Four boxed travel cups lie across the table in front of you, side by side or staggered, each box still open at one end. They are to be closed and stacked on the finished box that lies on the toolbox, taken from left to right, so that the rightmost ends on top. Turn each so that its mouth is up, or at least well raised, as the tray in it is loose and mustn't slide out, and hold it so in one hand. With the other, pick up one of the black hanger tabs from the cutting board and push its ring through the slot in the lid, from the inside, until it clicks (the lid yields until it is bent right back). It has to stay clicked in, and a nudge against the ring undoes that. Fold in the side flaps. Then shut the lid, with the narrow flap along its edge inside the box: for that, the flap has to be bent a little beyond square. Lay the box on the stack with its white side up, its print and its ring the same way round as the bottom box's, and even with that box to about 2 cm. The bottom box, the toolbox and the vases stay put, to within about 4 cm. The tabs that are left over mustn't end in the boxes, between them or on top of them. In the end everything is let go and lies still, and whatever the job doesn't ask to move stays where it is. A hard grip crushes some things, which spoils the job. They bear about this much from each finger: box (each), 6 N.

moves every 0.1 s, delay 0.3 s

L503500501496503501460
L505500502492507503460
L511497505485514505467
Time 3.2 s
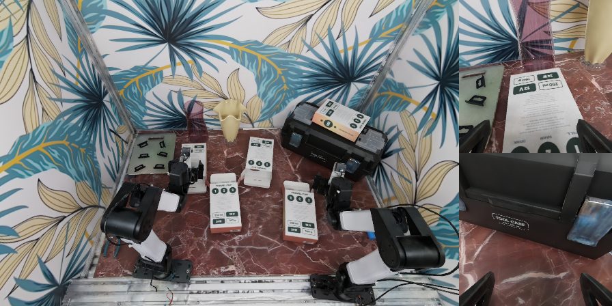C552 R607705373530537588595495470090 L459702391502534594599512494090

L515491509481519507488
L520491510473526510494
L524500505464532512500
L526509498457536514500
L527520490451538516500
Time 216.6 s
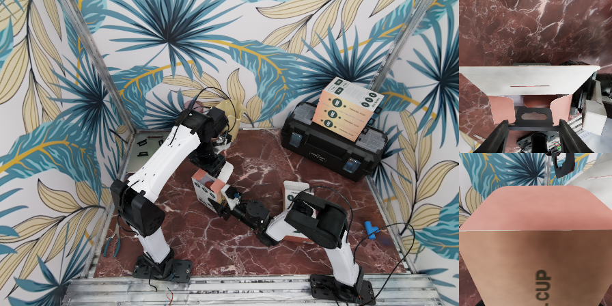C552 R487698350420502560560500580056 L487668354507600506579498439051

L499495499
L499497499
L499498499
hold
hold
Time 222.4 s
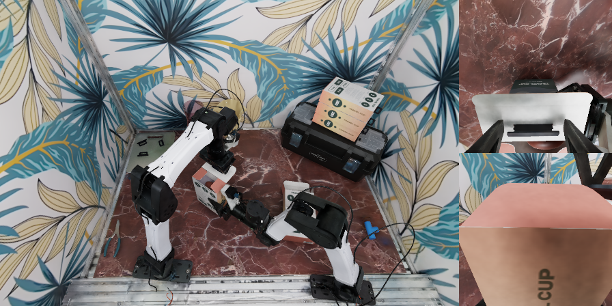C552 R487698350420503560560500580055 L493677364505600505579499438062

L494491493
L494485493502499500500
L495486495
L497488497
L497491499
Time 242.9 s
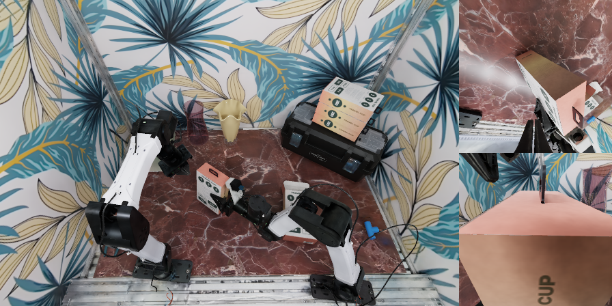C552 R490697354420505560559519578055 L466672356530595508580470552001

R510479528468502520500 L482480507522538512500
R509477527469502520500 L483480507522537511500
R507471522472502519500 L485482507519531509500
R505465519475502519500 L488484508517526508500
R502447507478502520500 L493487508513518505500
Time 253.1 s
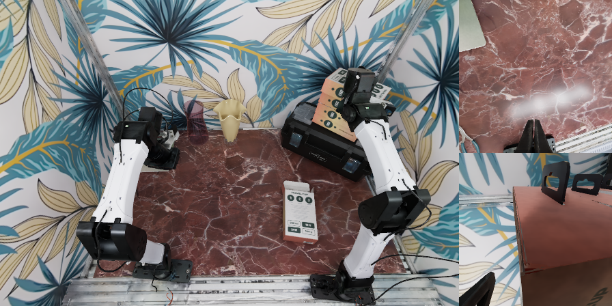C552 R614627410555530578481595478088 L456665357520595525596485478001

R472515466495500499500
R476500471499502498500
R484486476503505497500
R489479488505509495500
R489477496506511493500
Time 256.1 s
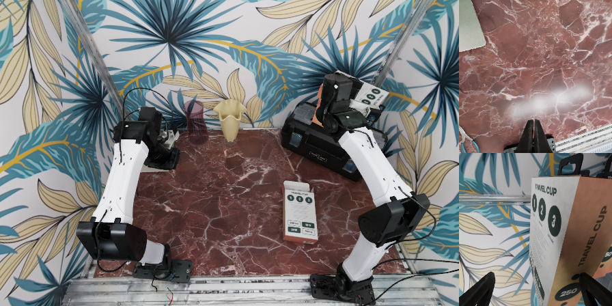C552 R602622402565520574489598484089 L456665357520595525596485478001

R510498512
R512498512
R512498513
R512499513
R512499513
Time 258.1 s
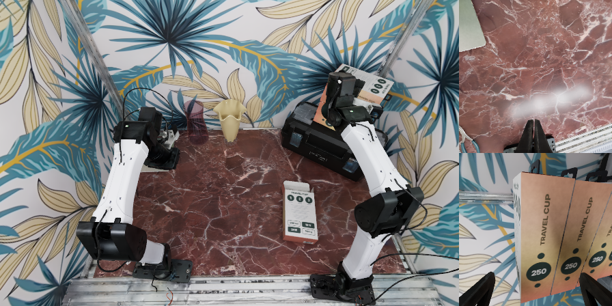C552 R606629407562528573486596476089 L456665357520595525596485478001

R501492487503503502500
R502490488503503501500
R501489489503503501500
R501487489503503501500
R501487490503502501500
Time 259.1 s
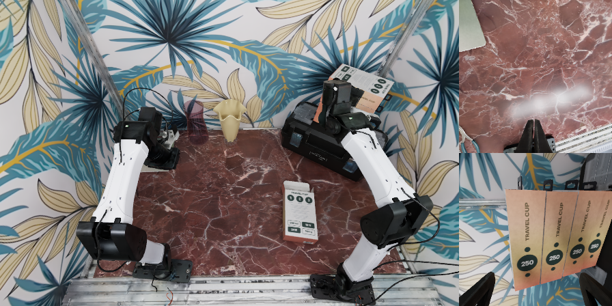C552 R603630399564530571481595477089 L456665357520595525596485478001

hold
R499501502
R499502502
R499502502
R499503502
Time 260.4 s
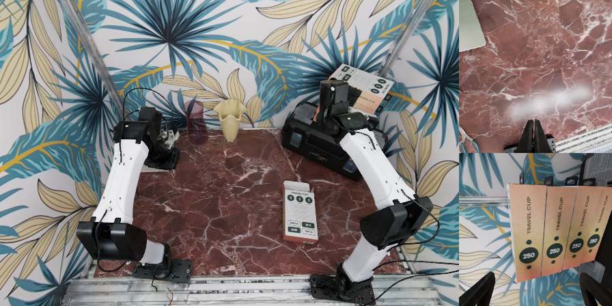C552 R599629397562530573482595476089 L456665357520595525596486478001

R503518471484487485500
R505528478478480480500
R504533480474471476500
R503532481472465474500
R502534480470460472500
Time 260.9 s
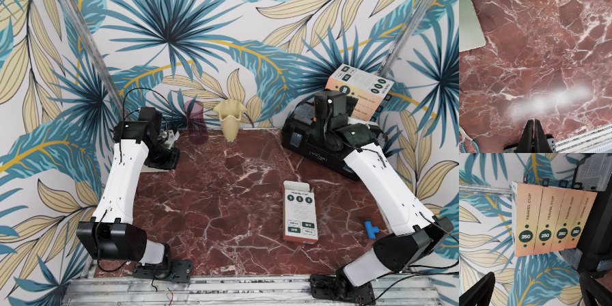C552 R591627382556531576493594467089 L456665357520595525596486478001

R499536481469457472500
R497540480467455471500
R495546478465454470500
R494549475464453469500
R495550472463453470500
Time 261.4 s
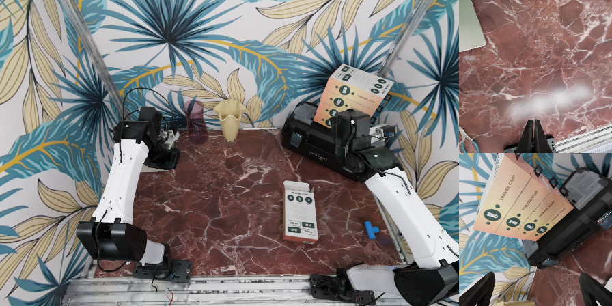C552 R595639373536546581537573442089 L456665357520595525596486478001

R496550469464452470500
R497550467465452471500
R496552466469449474500
R495554466472447477500
R493556465477443481500
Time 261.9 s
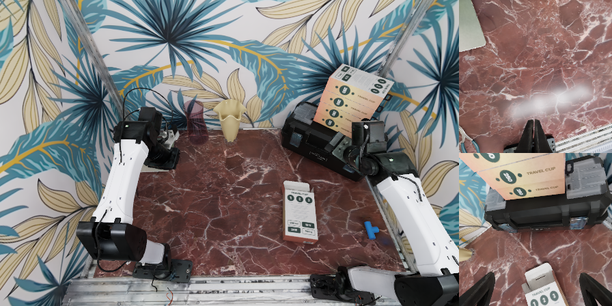C552 R597654364518570570584527452089 L456665357520595525596486478001

R490552465483440486500
R488549465487438490500
R486547467489436493500
R484547468489435494500
R483549467489435495500
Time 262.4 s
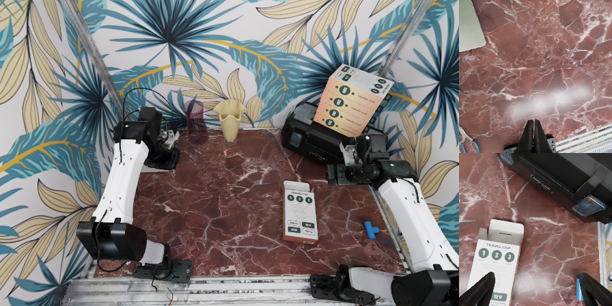C552 R598674351502587549600494507089 L456665357520595525596486478001

R484550466488436496500
R486551465487438496500
R488544468489445498500
R489538469490451499500
R491529474492462501500
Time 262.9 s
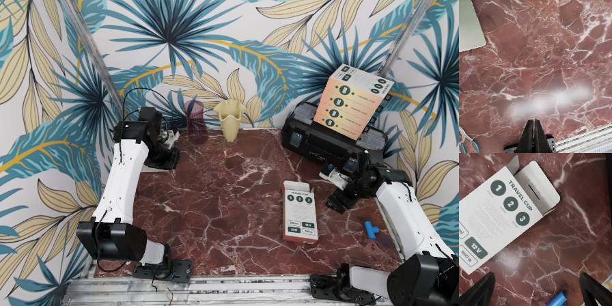C552 R596691340483595526568492573089 L456665357520595525596486478001

R492523477493470501500
R493516482494481502500
R494511485495488503500
R494508487495494503500
R495507487494496503500
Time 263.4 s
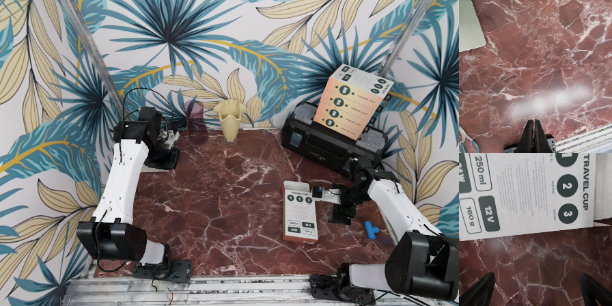C552 R594702334480597509524496597089 L456665357520595525596486478001

R495507487494498503500
R495507487494498503500
R495506488494499503500
R495503491496500503500
R496501495498500503500
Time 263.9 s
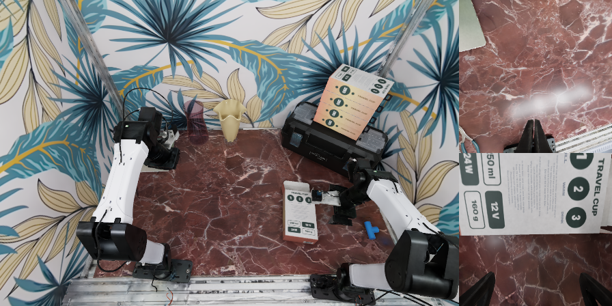C552 R594704333479598507517497599089 L456665357520595525596486478001

R497500497
R498499500
hold
hold
hold
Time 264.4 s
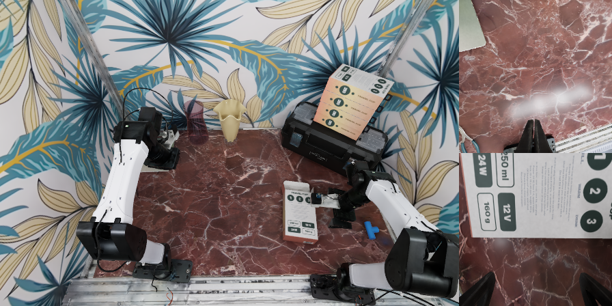C552 R593705330477597502516502599089 L456665357520595525596486478001

hold
R500511501
R500522501
R499533501
R499538505502502499500
R496531511504502499500
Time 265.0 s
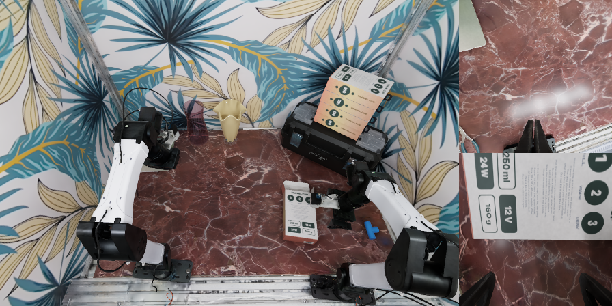C552 R592706330476597501516503599089 L456665357520595525596486478001

R492522514505501499500
R485511517506501499500
R478505516505502499500
R470503514503503499500
R465502512502504499500
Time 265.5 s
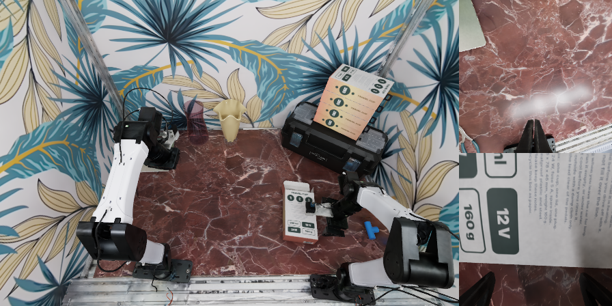C552 R590718328476597499515505599089 L456665357520595525596486478001

R460502511502504500500
R459500513502505500500
R458499515503506500500 L511506502499498500529
R458498518503506500500 L522512504498497501529
R457497519504507501500 L538523508496494502516
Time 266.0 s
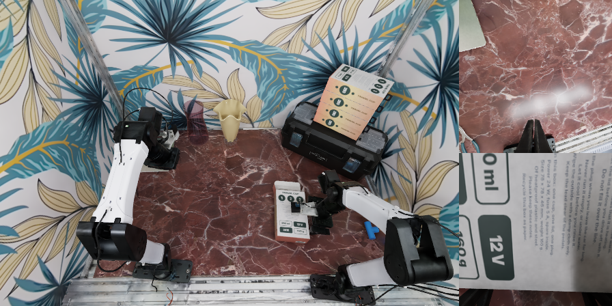C552 R578720329477597499512504599089 L456665357520595525596486478001

R456497520505507501500 L549533511493492503500
R458497520505506501500 L553538514492488504500
R459497520505506502500 L554539516493485505500
R471497519505505502500 L553537516494484505500
R482497517505505502500 L553536516495484505500
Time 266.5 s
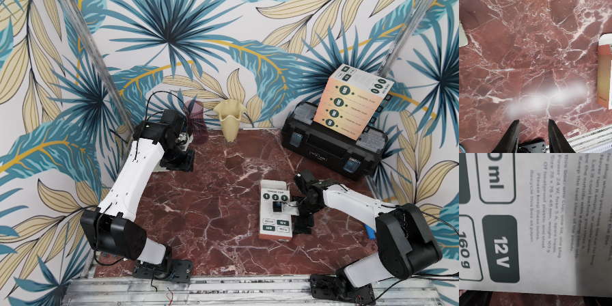C552 R562720330479598497512506599089 L469671358518596519597486479029

R495484515505504502500 L553533517496484505500
R502471514506504502500 L554529518497485504500
R509453512507504504500 L551526517498486504500
R517440508507504505500 L546525514497487504500
R518440504508509511500 L543525511496488504500
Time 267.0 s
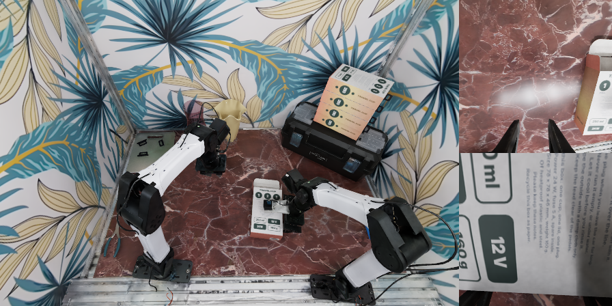C552 R556720332479598497514506599089 L492687363509599509599491492029

R514447499509511516500 L542526509496488504500
R509455495511516523500 L543527507495489505500
R504458495513520529500 L542528504494490506500
R501459497515523534500 L536526502493491506500
R498455503517524536500 L529524499493492507500
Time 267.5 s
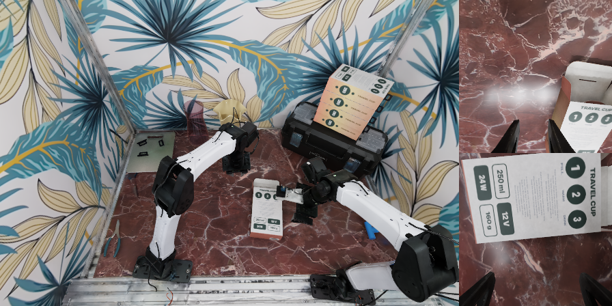C552 R562700334468594511525497597089 L513697370507600506600493504029

R496453508518523536500 L513516494494494506500
R496452510518522535500 L502509491495496505500
R496458511515517529500 L495504488496498505500
R497463512513514524500 L495502490497499504500
R497471513510509516500 L496502491497499504500
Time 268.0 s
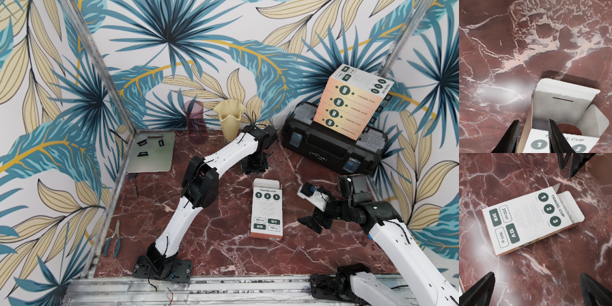C552 R565687329444573539554497584089 L528706374504600502599496513029

R498481512507506510500 L497502492497500503500
R499485512506503506500 L498502493498500503500
R499486511506503504500 L500502496
R500487510506502503500 L500502498
R500488510506502502500 L500502500
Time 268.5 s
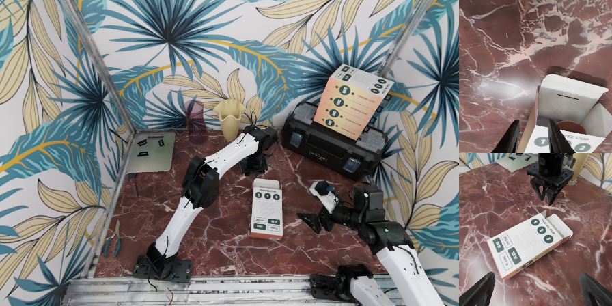C552 R564679329436556553565503576089 L526706372501600500599499515029

R500489509506501501500 L499503501
R501491507505501501500 L499503501
R501494505504501500500 L499502502
R501496502
R500498501
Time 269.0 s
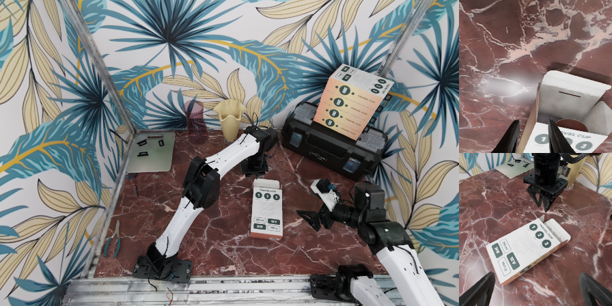C552 R564677331435553555566502575089 L526706371500600499599500515029

hold
hold
hold
hold
L502503499497503499500
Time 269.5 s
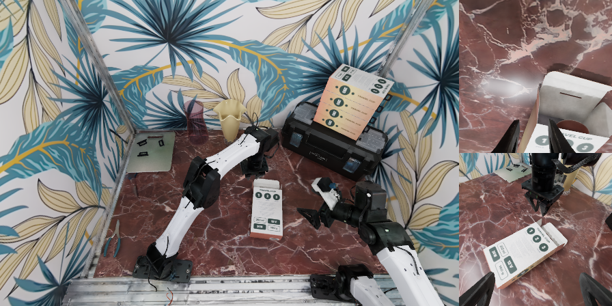C552 R564676332435550557567500575089 L526707371500600499599501515029

L504507497493505499500
L505511495491506499500
L505514491489507498500
L501517490491506499500
L500519492494504498500
L499521495496503498500
L500523497497502498500
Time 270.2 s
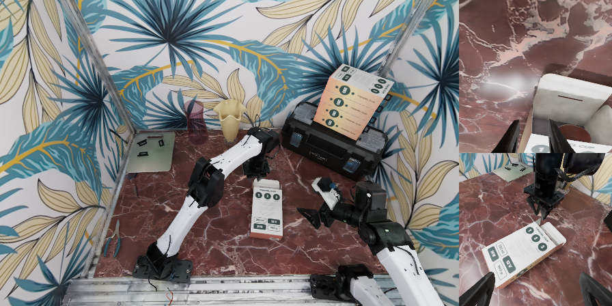C552 R565676332436551558567500574089 L528711371499600493599501510029

L503515502500501496500
L504512503500501496500
L502507502500501496500
L502502502500501496500
L501500501499500497500
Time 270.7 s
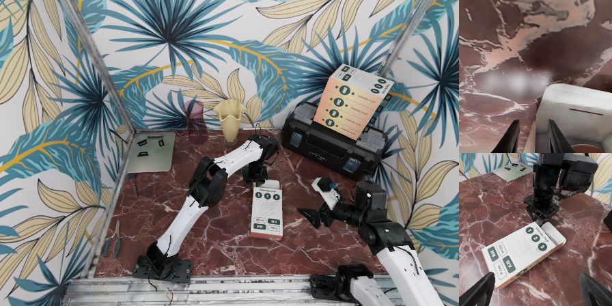C552 R565676332436551558567500574089 L528721369497599489600504508029

L501497500499500497500
L500496500
L500496500
L500496499499501498476
L500495499500501499476
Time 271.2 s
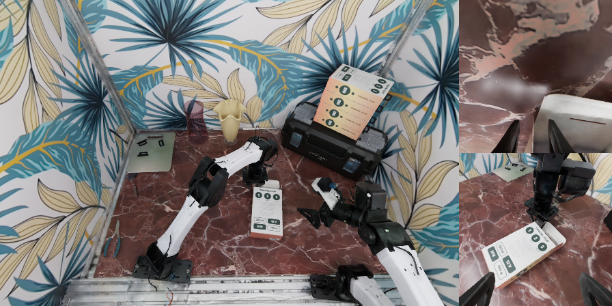C552 R565676332436551558567500574089 L528723369499599489600502508029

L500495499500501499488
L500495499
L499495499
L499495499
L499495499
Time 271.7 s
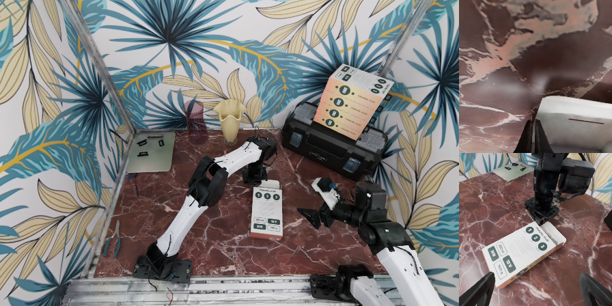C552 R565676332436551558567500574089 L528723369500599488600501507002

L499496499
L499496499
L499496500
L500497500
L500497500
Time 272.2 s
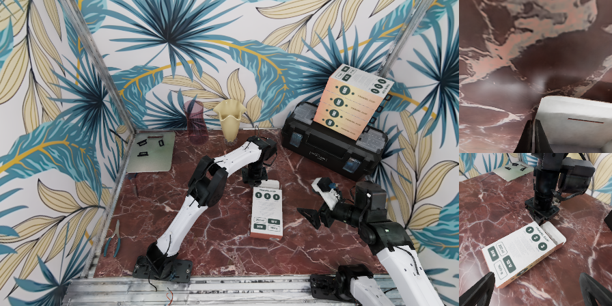C552 R565676332436551558567500574089 L528723369500599488600500507002

L500497500
L501497500
L501498500
L502498501
L502498501
L502498501
